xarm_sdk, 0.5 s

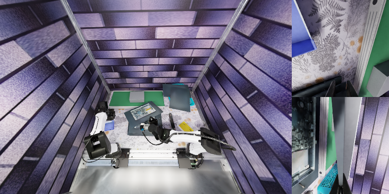R 247 14 189, 91 25 -32, 30 10 95, 3. L 305 375 135, 41 -5 -91, 91 3 41, 18. Camera -99 47 920, 63 1 -78, 0 -100 -2
right.set_servo_cartesian([246.8, 14.3, 189.4, 108.4, 1.0, 105.7])
right.set_gripper_position(29)
left.set_servo_cartesian([305.4, 375.4, 135.4, 155.8, 3.3, 90.2])
left.set_gripper_position(161)

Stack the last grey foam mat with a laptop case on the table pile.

right.set_servo_cartesian([199.5, 5.9, 178.2, 101.8, 1.3, 85.8])
right.set_gripper_position(0)
left.set_servo_cartesian([249.2, 423.6, 103.6, 174.0, -10.9, 106.5])
left.set_gripper_position(155)
